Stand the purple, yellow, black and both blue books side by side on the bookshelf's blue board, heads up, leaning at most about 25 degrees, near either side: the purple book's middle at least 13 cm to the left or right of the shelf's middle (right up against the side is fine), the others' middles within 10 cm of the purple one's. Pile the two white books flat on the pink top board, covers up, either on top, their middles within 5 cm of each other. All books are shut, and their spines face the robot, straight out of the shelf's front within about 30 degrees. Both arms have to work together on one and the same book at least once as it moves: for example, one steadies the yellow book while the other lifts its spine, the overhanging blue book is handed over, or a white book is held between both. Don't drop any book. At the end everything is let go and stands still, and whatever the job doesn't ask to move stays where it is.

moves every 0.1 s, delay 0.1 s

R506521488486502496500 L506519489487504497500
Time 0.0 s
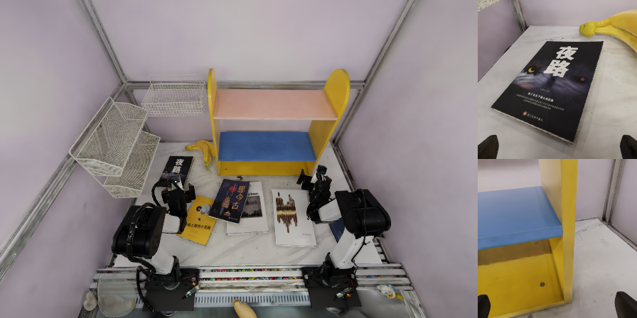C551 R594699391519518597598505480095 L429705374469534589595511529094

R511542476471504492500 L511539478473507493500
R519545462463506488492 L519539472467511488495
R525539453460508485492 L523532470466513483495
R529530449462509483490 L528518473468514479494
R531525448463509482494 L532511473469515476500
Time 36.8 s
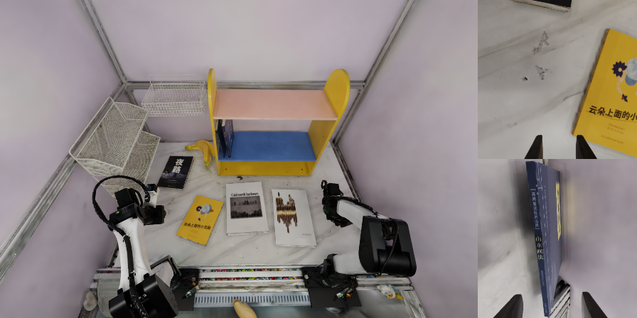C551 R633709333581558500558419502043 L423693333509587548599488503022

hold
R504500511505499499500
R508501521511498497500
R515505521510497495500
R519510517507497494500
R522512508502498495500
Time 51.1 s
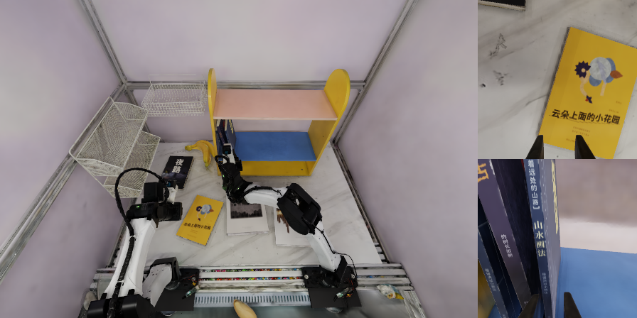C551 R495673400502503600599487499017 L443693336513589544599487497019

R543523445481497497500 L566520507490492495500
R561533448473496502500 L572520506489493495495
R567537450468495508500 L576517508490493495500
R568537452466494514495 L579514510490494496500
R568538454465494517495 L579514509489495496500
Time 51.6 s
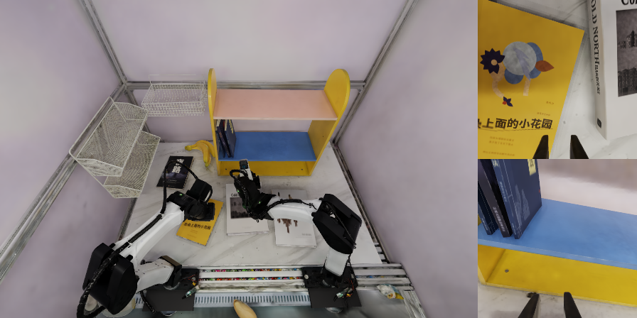C551 R515681379495529596599486509016 L474702336519595526598482494013

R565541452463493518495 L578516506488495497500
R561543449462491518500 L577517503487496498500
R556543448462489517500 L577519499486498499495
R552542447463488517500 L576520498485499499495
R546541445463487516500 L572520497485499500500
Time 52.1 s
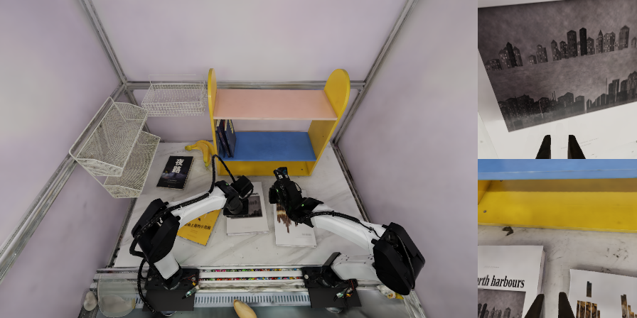C551 R545693363482563576598512513010 L508708339522597512597478495007

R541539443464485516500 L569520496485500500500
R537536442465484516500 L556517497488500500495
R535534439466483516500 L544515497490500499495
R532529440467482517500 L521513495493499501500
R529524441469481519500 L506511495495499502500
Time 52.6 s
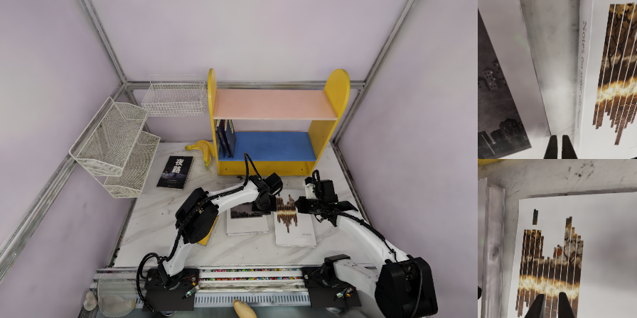C551 R569705348466583545594535506010 L536712343528596502596472495000

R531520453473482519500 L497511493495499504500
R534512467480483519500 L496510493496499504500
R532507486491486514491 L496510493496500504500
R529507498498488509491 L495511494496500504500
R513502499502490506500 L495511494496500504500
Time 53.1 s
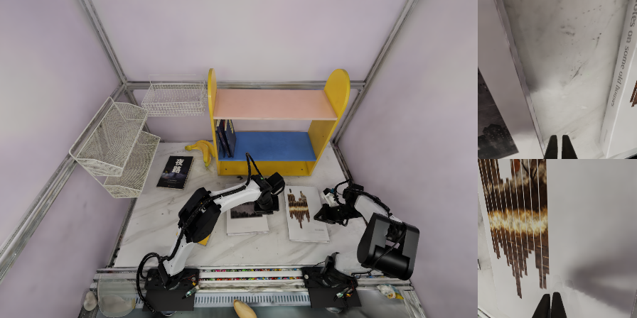C551 R589715337450585515586551498001 L538712343529596501596471496000

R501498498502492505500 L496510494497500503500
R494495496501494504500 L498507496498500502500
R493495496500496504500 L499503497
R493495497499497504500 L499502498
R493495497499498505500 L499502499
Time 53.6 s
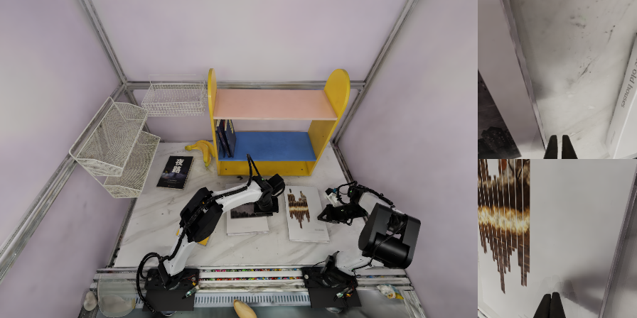C551 R592717337448584514585552505000 L537714341526596499596474496000

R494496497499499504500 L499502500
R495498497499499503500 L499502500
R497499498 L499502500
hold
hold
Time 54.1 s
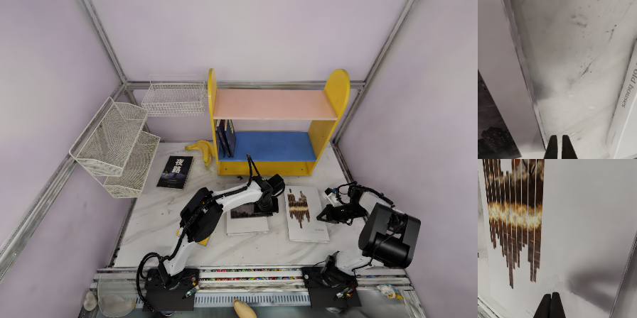C551 R591715336445582512583555506000 L537715341526597499596474496000

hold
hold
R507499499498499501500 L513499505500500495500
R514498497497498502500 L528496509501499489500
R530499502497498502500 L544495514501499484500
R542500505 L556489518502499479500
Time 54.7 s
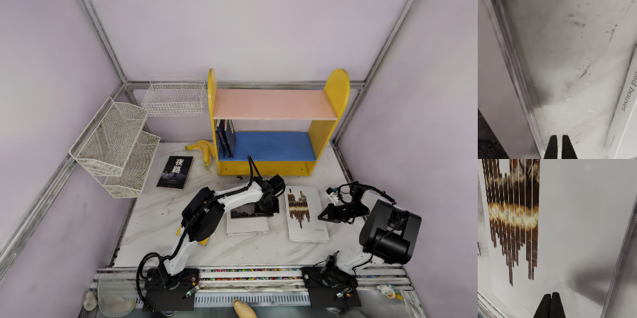C551 R594715337443581511582557506000 L539717341528596497596472497000

R543502509500498498500 L551488515501500482500
R539503509502498496500 L541490509500500486500
R521503501501497497500 L526491505500500491500
R510503496499498498500 L516491503501500493500
R502503493497498499500 L511490503501500495500
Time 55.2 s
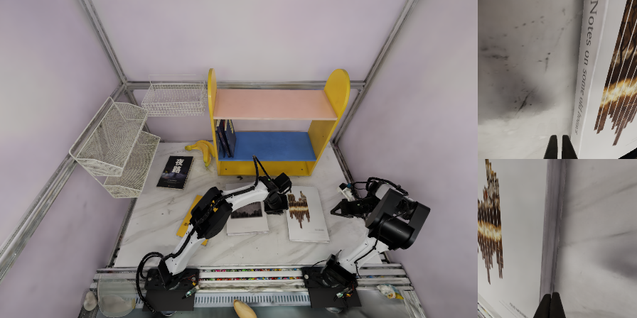C551 R608715343444581515583556507000 L552718344541591496591459499000

R501503493497499499500 L510489504502500495500
R501503494497499499500 L509490504502500496500
R501503494497499499500 L509490504502500496500
R501502495497499499500 L508490504502500496500
R501502496 L506493503502500497500
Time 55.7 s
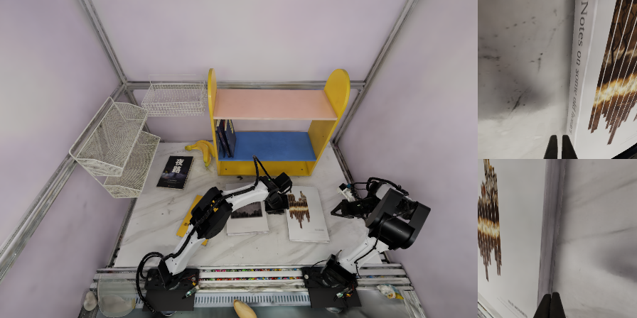C551 R608715342444582513583556508000 L553716345543590497590457499000

R501501497 L503496502
L502497501
L501497501
L500498500
L500499500
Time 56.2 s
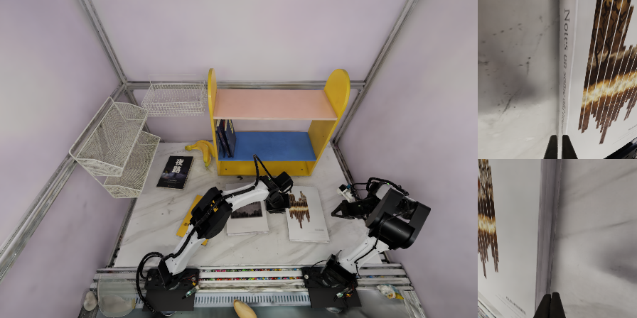C551 R609716341444582512583555507000 L555715346545589498589455498000

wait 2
R500503504502501499500 L500500502501500499500
R500506507503501498500 L500501503501501498500
R498510508503501498500 L499504504
R494514507503501498500 L497508504501500498500
R492517505 L495515502
R492519504 L495519500
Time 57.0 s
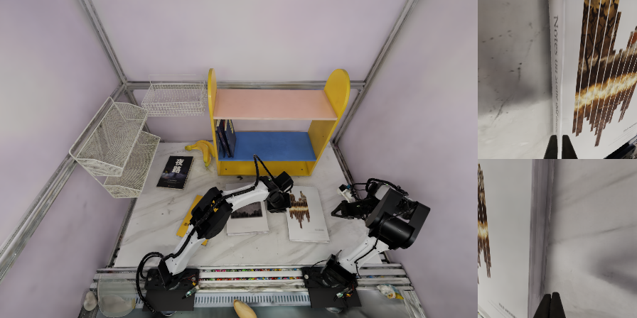C551 R609718342446583514584553508000 L556716346547588499588453497000

R493518503501501501500 L495518500
R493518502500501501500 L495519500500501501500
R491515500499501502500 L493519499
R490511499499501502500 L493518498498501503500
R492507500 L492517498498501503500
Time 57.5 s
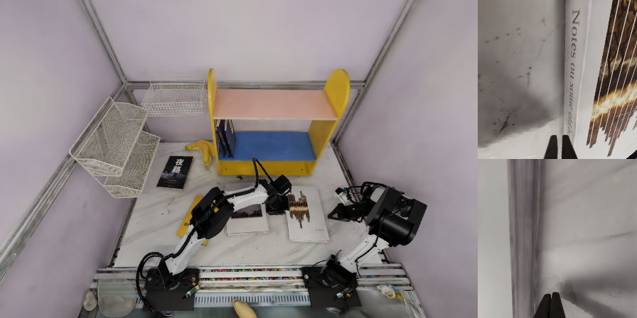C551 R607724342446583512584554507000 L555720346548588499588452497000

R493504501 L492516498498501503500
R494503502 L492516498498501503500
R494503502 L492516498498501503500
R494503501 L493515498498501503500
R494503501 L492515498498501503500
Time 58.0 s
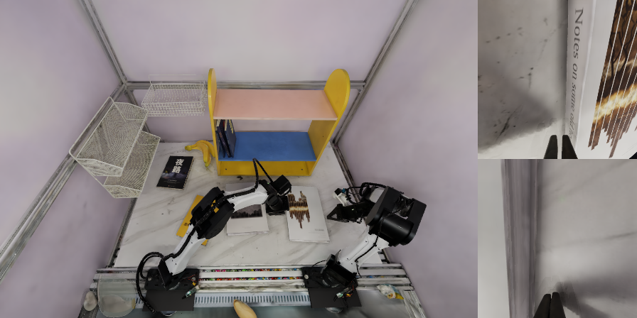C551 R607724341446583512584554506000 L555720346548588499588452497000

R495502501 L493513499498501503500
R497500502 L495509500
R499500502 L497503501
hold
hold
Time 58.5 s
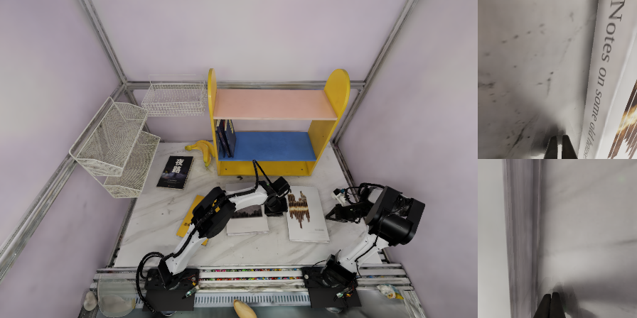C551 R606725342445583513584555506000 L554724345546589497589454497000

hold
L501501498499499501500
R500501500 L503502496498499503500
L510502495498499503500
R500502500 L516503495498499504500
R501503499 L523502496
